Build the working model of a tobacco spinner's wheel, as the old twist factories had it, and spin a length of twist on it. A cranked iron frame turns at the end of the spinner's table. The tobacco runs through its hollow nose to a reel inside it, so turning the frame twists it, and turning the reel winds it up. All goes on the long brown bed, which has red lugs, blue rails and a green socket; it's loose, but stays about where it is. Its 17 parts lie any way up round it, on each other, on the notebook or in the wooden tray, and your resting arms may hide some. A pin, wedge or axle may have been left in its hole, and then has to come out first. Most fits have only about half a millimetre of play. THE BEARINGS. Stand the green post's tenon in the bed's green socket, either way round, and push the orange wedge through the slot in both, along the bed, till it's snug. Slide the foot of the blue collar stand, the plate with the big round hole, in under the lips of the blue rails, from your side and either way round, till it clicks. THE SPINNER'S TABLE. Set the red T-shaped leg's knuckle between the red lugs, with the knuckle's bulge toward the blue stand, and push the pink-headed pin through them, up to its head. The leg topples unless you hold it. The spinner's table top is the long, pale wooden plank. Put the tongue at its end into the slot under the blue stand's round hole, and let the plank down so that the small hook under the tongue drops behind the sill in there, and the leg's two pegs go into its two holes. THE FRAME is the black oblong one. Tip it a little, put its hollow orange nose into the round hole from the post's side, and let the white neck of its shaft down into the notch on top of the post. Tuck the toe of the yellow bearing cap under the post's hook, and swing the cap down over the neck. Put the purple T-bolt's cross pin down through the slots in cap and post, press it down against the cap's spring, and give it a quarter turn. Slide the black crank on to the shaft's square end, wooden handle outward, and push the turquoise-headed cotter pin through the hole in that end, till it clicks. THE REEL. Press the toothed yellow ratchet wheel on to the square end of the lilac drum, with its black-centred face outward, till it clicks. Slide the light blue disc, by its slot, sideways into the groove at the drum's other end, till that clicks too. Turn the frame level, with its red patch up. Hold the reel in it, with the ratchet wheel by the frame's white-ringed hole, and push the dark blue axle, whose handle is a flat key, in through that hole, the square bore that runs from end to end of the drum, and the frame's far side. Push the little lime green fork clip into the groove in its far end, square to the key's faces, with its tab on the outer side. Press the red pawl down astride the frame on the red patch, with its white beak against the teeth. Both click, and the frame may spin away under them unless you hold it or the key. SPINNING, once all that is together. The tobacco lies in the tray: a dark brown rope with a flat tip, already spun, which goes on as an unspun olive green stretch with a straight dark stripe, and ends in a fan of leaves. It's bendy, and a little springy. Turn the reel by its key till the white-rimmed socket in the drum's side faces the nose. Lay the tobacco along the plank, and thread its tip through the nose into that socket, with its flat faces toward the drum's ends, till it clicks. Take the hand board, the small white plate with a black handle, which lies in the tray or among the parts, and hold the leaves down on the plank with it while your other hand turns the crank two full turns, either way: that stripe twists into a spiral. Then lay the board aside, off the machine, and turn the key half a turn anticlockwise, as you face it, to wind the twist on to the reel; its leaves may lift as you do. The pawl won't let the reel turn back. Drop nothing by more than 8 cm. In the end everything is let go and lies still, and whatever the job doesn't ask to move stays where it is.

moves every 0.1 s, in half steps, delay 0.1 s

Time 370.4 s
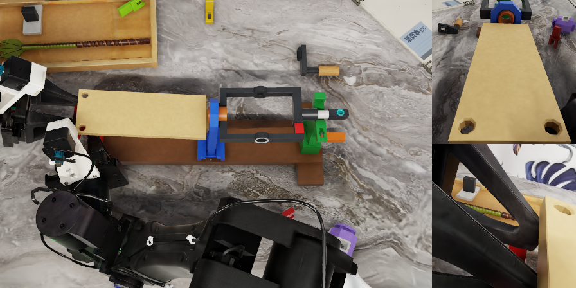C569 R457693332481515597596484522022 L458682331597526499499499400027

R503498501500502500494 L501514502
R502500499500500500494 L501514502
R502500499500500500494 L501514502
R502500499500500500494 L501514502
R502500499500500500494 L501514502
